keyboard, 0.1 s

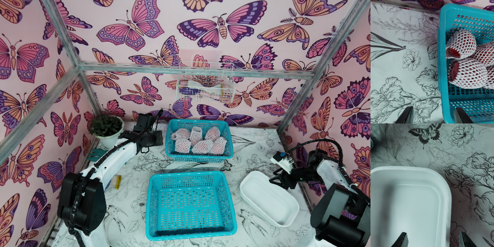R 427 754 375, -51 80 30, 66 15 74, 51. L -119 685 535, 22 75 62, 97 -25 -3, 43. Camera 870, 2 73 68, 100 -3 0

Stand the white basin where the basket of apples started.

R> d3 f1 s1 e1
